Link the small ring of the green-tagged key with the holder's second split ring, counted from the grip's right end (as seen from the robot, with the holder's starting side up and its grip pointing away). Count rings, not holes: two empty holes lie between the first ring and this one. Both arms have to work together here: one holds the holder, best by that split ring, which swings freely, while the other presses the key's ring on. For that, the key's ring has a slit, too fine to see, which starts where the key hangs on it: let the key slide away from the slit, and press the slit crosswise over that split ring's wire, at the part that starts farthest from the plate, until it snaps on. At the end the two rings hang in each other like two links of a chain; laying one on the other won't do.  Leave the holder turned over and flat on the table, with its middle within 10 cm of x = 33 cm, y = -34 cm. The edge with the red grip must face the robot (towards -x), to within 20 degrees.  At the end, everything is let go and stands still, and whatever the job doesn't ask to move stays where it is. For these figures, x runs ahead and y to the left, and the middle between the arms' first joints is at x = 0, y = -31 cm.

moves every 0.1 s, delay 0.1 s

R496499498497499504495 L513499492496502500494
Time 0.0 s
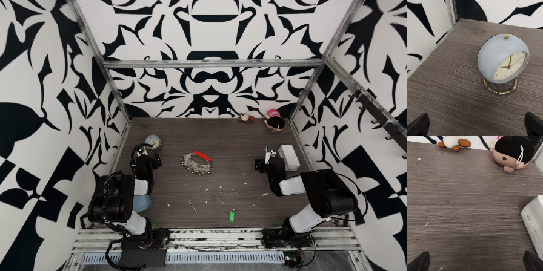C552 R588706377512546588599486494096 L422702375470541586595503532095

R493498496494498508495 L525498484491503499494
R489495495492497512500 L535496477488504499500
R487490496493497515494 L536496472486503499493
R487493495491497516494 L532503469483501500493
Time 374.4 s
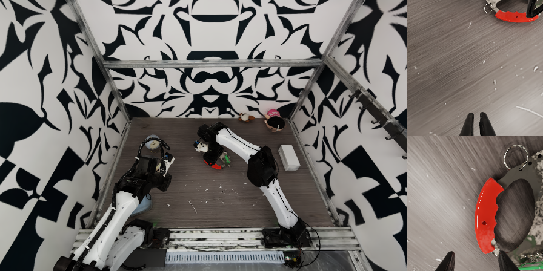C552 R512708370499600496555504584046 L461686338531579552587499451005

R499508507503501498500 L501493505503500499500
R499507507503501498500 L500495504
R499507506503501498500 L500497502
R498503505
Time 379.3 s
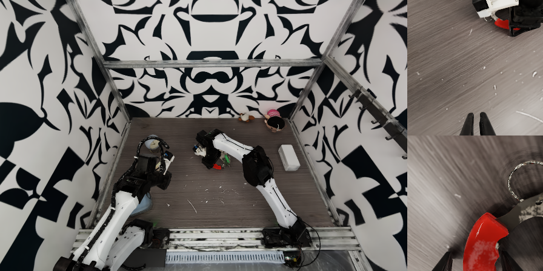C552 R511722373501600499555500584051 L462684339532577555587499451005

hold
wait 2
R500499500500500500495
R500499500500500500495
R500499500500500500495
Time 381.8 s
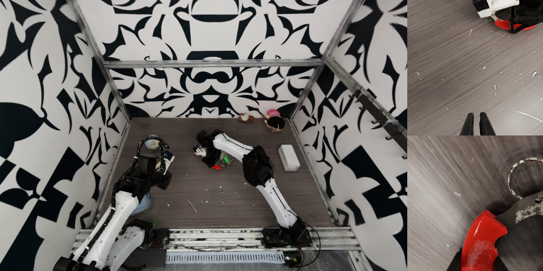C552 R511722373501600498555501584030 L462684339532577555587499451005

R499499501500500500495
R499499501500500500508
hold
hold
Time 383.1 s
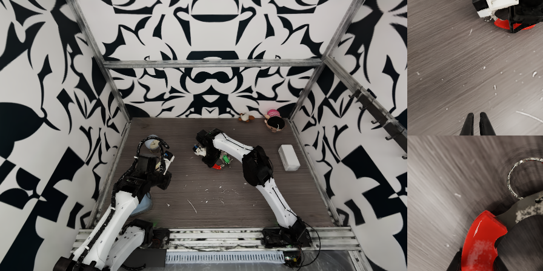C552 R511722373501600498554501584030 L462684339532577555587499451005

R501498492501492500500
R501498489500490500500
R501497486499489500500
R501497484499489500500
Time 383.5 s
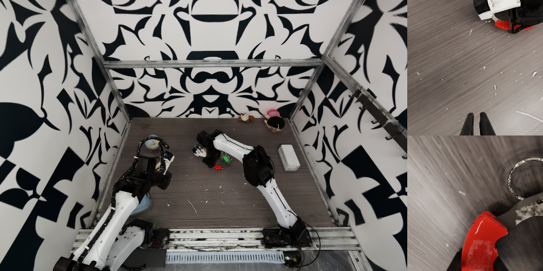C552 R511722373501600500548500587030 L462684339532577555587499451005

R501497482499488500500
R501497482499487500500
R500500500500500500500
R500500500500500500500
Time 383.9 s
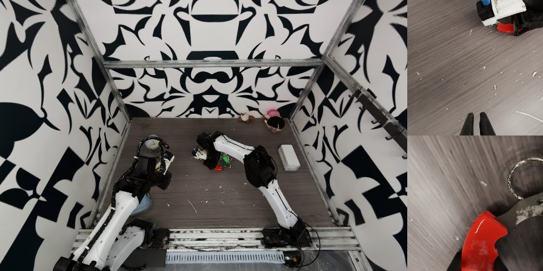C552 R511722370501600500541500591030 L462684339532577555587499451005

hold
hold
hold
hold
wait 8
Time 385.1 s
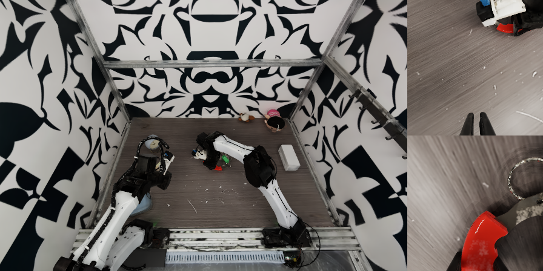C552 R511722370501600500541500591030 L462684339532577555587499451005

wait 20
R500498500
R500497500
R500495500
R500494500
R500494498499498500500
R500494496499496500500
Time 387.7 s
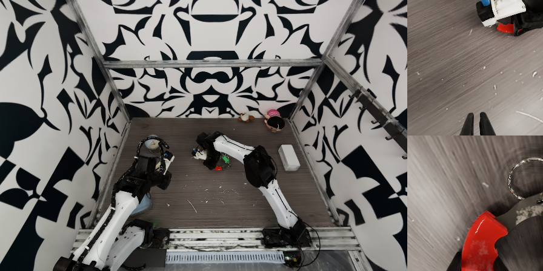C552 R511722370501600500541500591030 L462684339532577555587499451005

R500494495500494500500
R500494493500492500500
R501494491500490500500
R499494490500488500500
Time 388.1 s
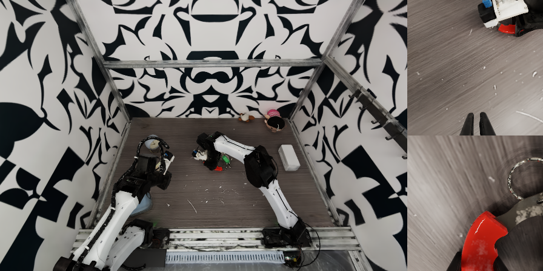C552 R512722369501600500538500593030 L462684339532577555587499451005

R498494489500487500500
R498494489500486501500
R497494492501489501500
R497494492501489501500
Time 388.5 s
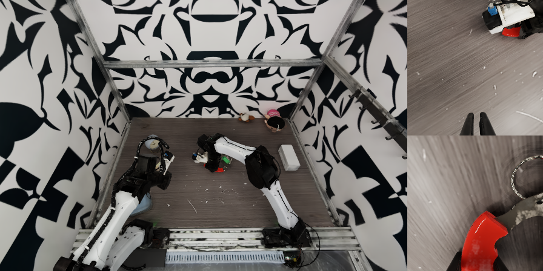C552 R513722366502600499530500595030 L462684339532577555587499451005

R497494493501488501500
R496494494501489502500
R497494493501489502500
R497494492501488502500
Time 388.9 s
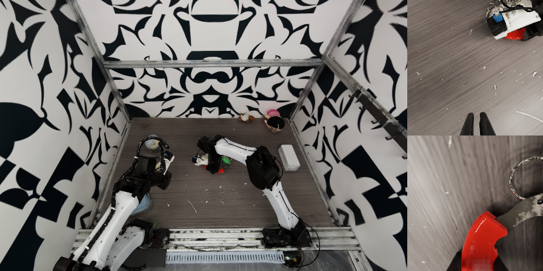C552 R513722364502600499521501598030 L462684339532577555587499451005

R497494493500490501500
R497494493500489501500
R497494493501488501500
R498494491501488501500
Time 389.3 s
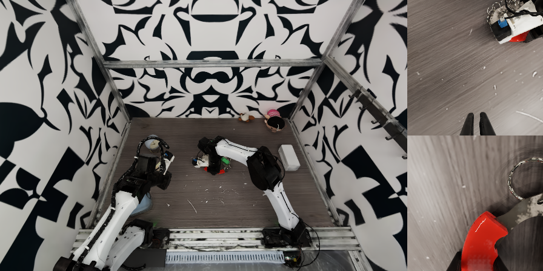C552 R514722362502600499514501599030 L462684339532577555587499451005

R498494491501488501500
R498494493501489501500
R498494495501489502500
R497494497501492502500
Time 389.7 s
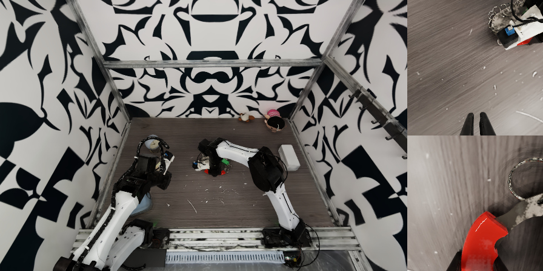C552 R515722359502600499505501600030 L462684339532577555587499451005

R496495498501494501500
R496496499500496501500
R496497499500496501500
R496497499501496501500
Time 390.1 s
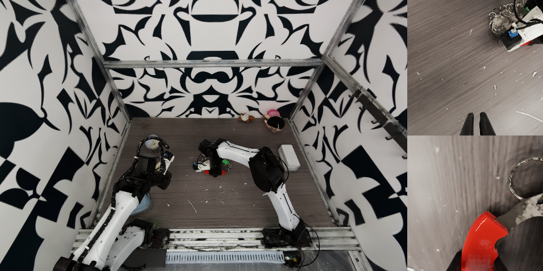C552 R515722359502600499501501600030 L462684339532577555587499451005

R496497499501497501500
R496497499500497501500
R496497499500497501500
R496497499500497501500
